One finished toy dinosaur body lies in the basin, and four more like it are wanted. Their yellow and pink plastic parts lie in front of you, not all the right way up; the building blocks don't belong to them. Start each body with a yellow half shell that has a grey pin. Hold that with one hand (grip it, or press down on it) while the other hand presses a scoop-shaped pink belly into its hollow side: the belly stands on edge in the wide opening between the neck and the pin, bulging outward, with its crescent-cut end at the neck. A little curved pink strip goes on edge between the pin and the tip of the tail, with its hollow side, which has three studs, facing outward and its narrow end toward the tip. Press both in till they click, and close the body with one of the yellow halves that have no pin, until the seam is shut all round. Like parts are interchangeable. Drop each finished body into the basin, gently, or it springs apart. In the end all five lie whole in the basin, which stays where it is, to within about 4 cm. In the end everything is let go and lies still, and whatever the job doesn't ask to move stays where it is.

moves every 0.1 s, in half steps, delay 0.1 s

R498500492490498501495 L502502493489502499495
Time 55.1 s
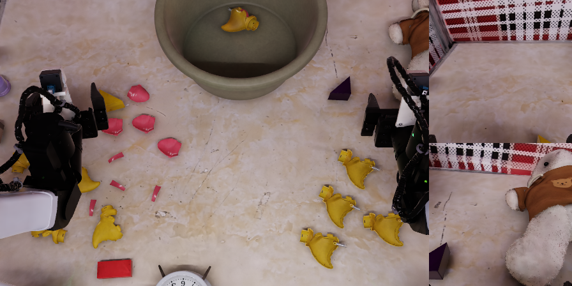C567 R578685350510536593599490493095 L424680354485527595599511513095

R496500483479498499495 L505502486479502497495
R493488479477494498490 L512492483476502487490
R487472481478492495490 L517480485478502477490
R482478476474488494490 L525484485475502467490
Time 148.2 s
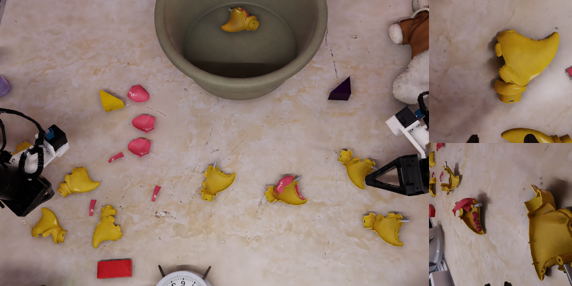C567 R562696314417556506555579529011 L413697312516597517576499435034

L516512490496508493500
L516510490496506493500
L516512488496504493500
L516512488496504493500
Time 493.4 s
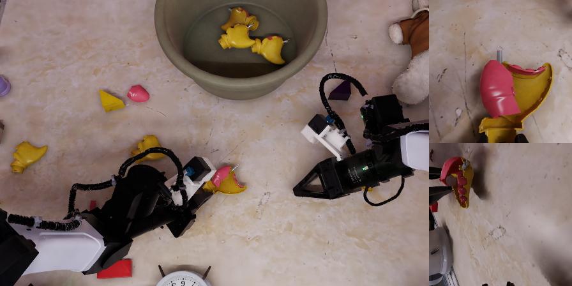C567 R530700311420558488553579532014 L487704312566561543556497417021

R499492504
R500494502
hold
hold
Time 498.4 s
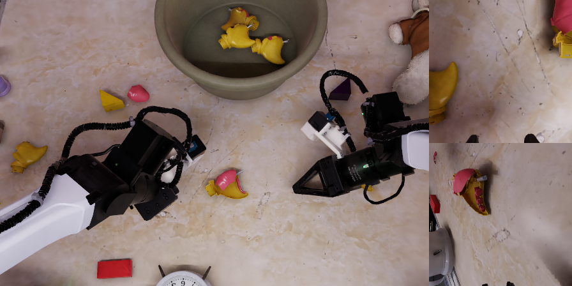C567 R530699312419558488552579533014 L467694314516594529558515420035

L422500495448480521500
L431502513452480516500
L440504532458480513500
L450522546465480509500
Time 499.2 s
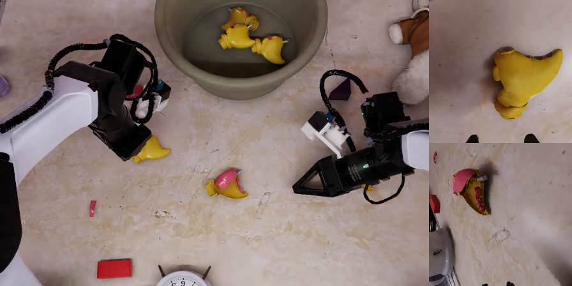C567 R530699312419558488552579533014 L451698332501600503575501433035

L499510473487502499500
L498508476488500501500
L498508476488500501500
L498508476488500501500
L496506476488500501500
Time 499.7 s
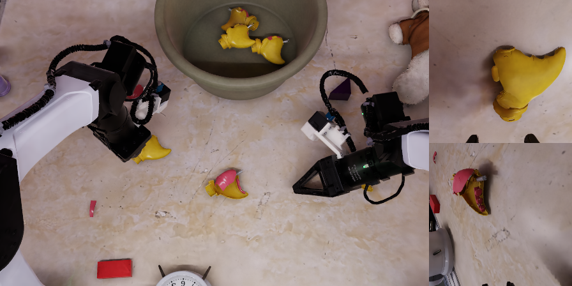C567 R530699312419558488552579533014 L451699332501600501574500433035

L497506480490500501500
L498504484494500500500
L499502490
L499502494
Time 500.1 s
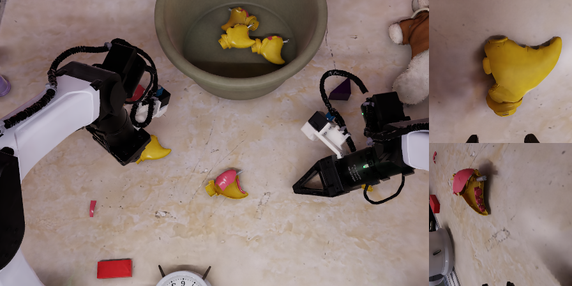C567 R530699312419558488552579533014 L451699330501600497574498433035

L499502496
L499502496
L499502496
L499502496
hold
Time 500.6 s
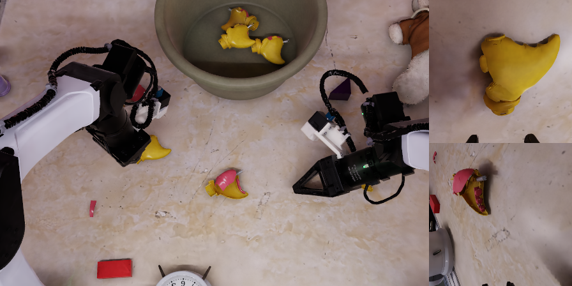C567 R530699312419558488552579533014 L451699329501600496574497433035

hold
L500498502
L501498504
L501496504
L501496504
L501496504
L501496504
L501496504
L501498504
L501496504
L501510504
L501522504
L501528504
L500534500
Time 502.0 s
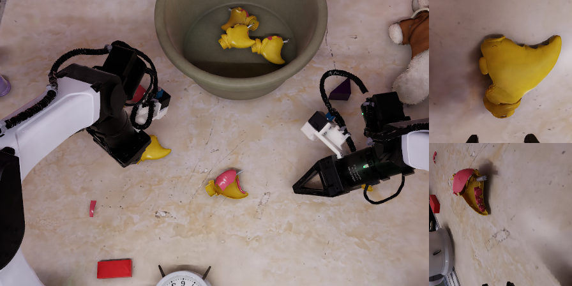C567 R530699312419558488552579533014 L451700329501600497574497433035

L500532500
L500534498
L500532498
L497532497
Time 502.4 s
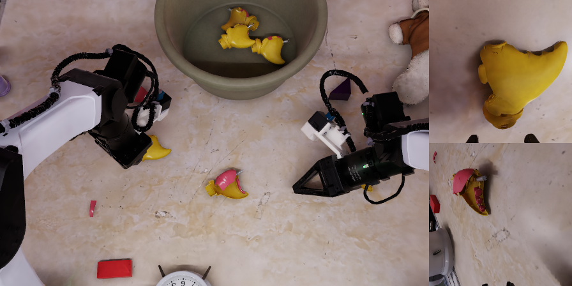C567 R530699312419558488552579533014 L451703330502600498574498433035

L497532497
L497532495
L499530494
L499526494
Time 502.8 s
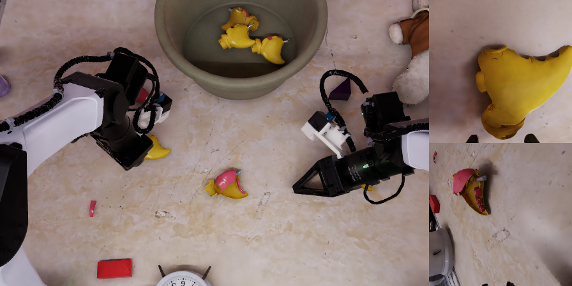C567 R530699312419558488552579533014 L451705330502600499574498433035

L499522494
L497520495
L497520495
L496520493
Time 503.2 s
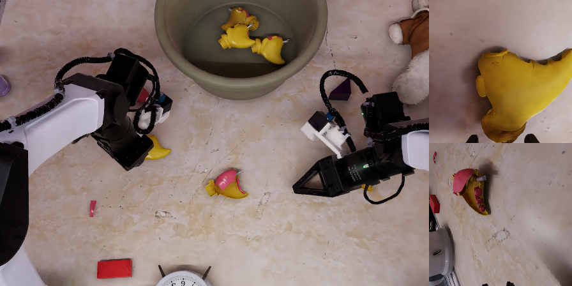C567 R530699312419558488552579533014 L451706330502600499574498433035

L498516492
L499508496
hold
hold
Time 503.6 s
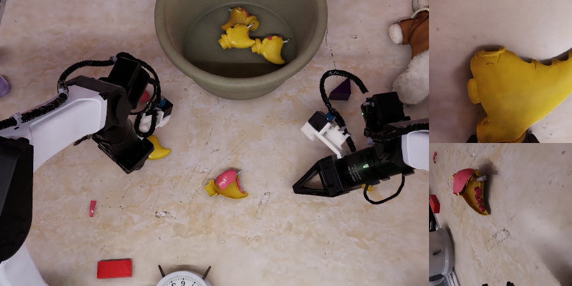C567 R530699312419558488552579533014 L451708329501600497574497433035

hold
L498500500500498500495
L500500500500498500495
L500500500500498500490
L500500500500500500490
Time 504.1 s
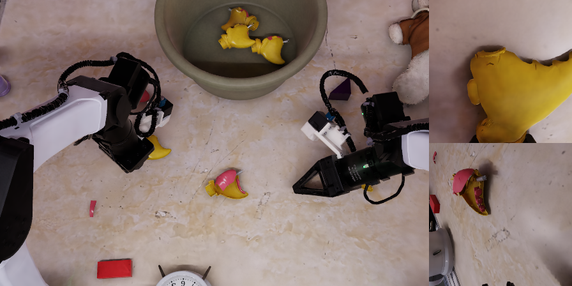C567 R530699312419558488552579533014 L451708329501600497574497433029

L500500500500498500490
L500500500500500500490
L500500500500500500490
L500500500500500500495
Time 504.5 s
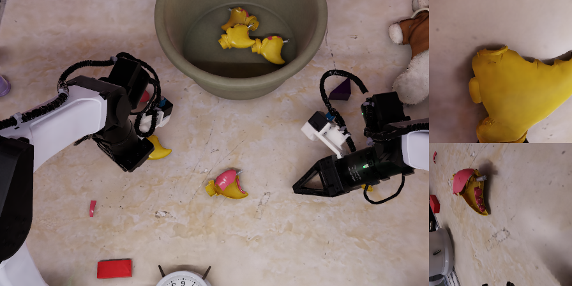C567 R530699312419558488552579533014 L451708329501600497574497433021

L500500500500500500495
L500500500500500500495
L500500500500500500505
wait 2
L479476474495500505490
L460452448491498513490
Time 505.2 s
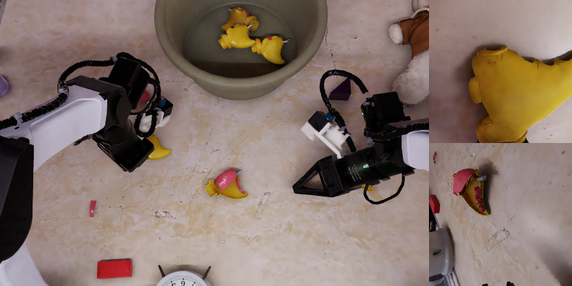C567 R530699312419558488552579533014 L451708329501600497574497433021

L455428404493504520490
L456408373498508525490
L488406369504516526490
L519414380507520527490
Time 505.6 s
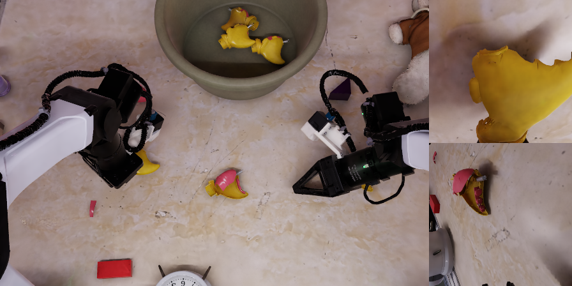C567 R530699312419558488552579533014 L446699316494600495573501431021

L542430405509520527490
L545442418509516529490
L562448443513514526490
L585442468518516522490
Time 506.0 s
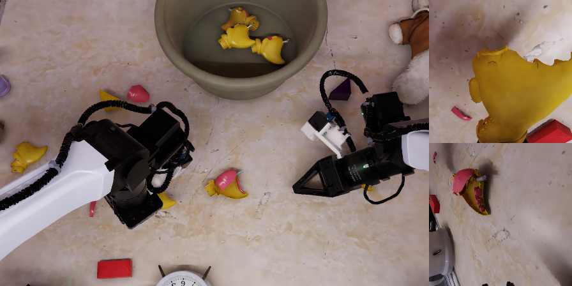C567 R530699312419558488552579533014 L457690300483599501559511420021

L619458505520514514490
L639480529517514508490
L615506554512506507490
L587520569510500506490
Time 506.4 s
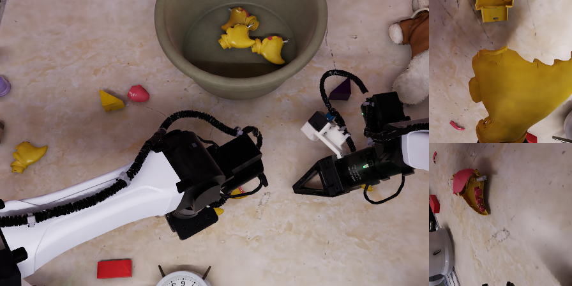C567 R530699312419558488552579533014 L480686299480597510548519414021

L538516554508496506490
L512508538505496505490
L495494522505496505490
L496488517507498502490
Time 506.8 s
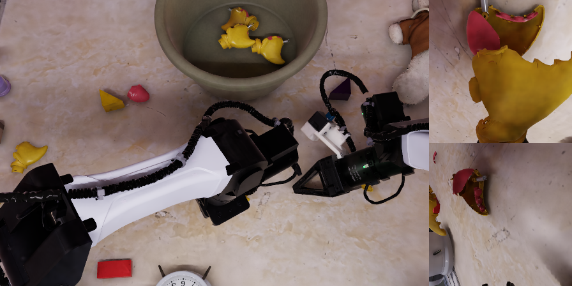C567 R530699312419558488552579533014 L488691305477597511547521414021

L495488514507498502490
L493488512
L495488512
L495488512
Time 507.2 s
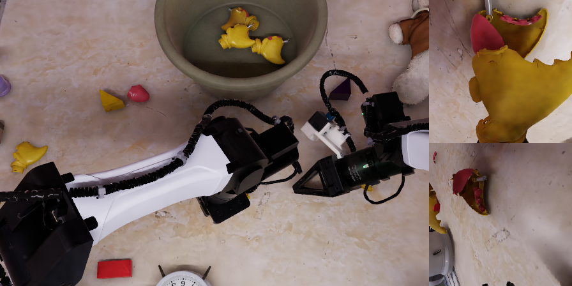C567 R530699312419558488552579533014 L488691306477597511548521415021

L494490510
L496492507
L495494503
L496496501
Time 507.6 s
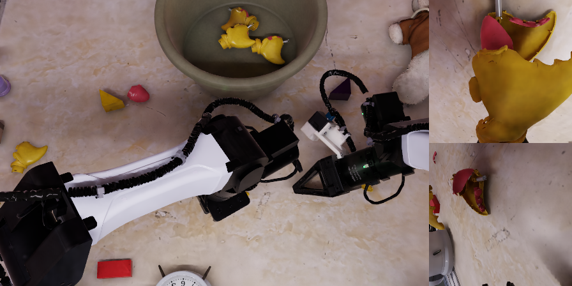C567 R530699312419558488552579533014 L488690307476596513548523415021

hold
hold
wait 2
L507504502492498502490
L512508505484494504490
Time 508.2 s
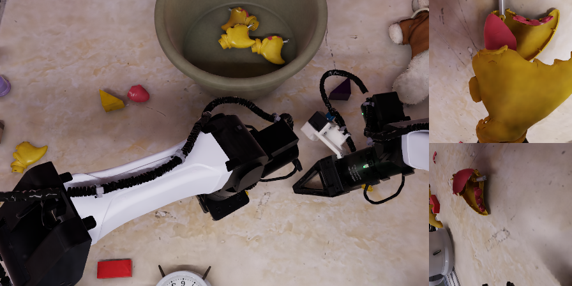C567 R530699312419558488552579533014 L488689308476596513548524416021

L517520508484496502490
L514534505486498501490
L505534495488500503490
L509530496492502500490
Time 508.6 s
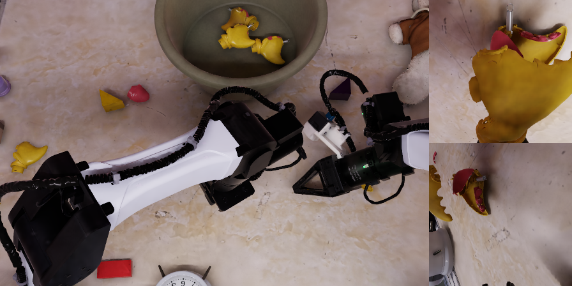C567 R530699312419558488552579533014 L489691310474596509550522416021

L510524498493502498490
L510520498495502497490
L510518498495502497490
L510516498495502497490
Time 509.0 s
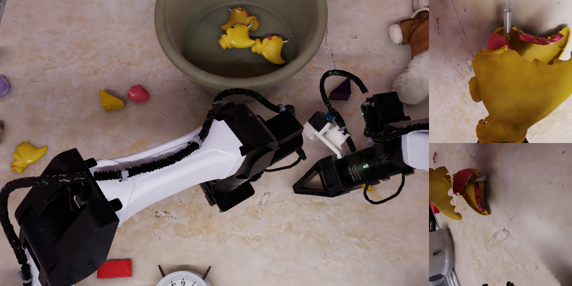C567 R530699312419558488552579533014 L489693310472596508550521416021

L509516496495502497490
L509514496495502497490
L509514496495502495490
L507512496
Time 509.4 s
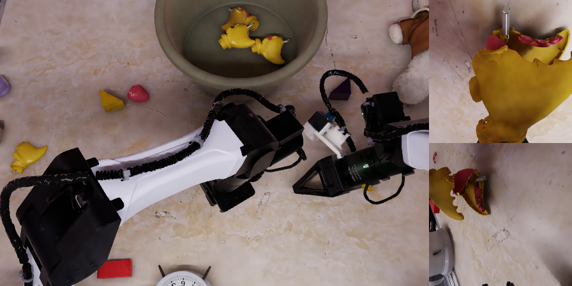C567 R530699312419558488552579533014 L490694310473596507550521416021

L505508497
L501506498
L499506496
L498504499
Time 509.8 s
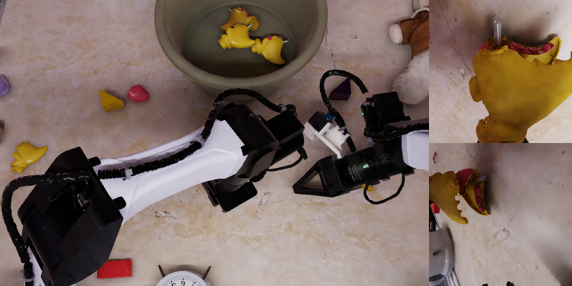C567 R530699312419558488552579533014 L491695310475597506550518416021

L496502499
L496502499
hold
hold
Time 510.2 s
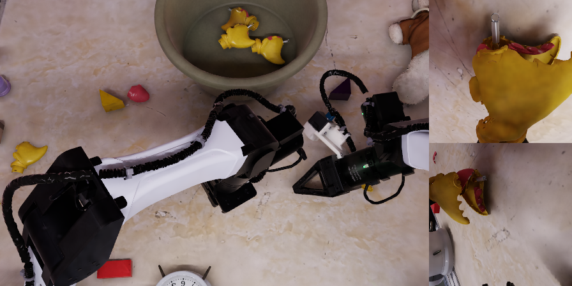C567 R530699312419558488552579533014 L491695310474597505550518415021

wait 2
L502500500504500501490
L501504498508498500490
L502506500508498500490
L500504502508498500490
L504500507508498500490
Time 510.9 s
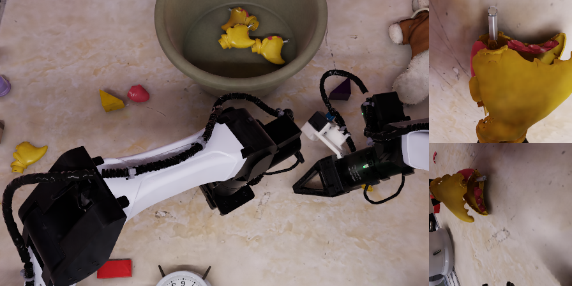C567 R530699312419558488552579533014 L490697310473596505551519416021

L502500508508498500490
L500502506506498500490
L499504504
L499506504
